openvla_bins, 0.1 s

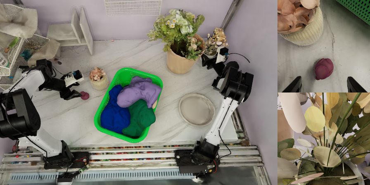R 415 -235 993, -37 -85 39, 93 -33 15, 86. L -315 -14 877, 55 19 82, 36 82 -44, 65. Camera 859, 0 -47 -88

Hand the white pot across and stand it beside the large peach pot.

128 129 130 128 128 128 222 128 128 128 128 128 128 178
